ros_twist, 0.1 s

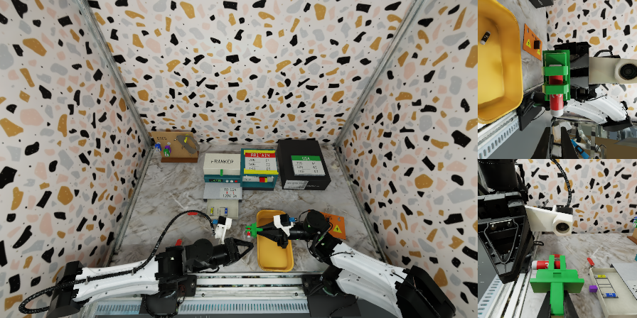R 140 -29 210, 3 100 -5, 100 -3 -1, 11. L 86 11 218, 30 -92 -25, -2 -27 96, 10. Camera -100 59 905, 63 -2 -78, -1 -100 2

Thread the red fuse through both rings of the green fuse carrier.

right_twist: {linear: {x: 0.000, y: 0.000, z: 0.000}, angular: {x: 0.00, y: 0.00, z: 0.00}}
right_gripper: {position: 0.004}
left_twist: {linear: {x: 0.001, y: -0.010, z: -0.001}, angular: {x: 0.00, y: 0.00, z: 0.00}}
left_gripper: {position: 0.000}
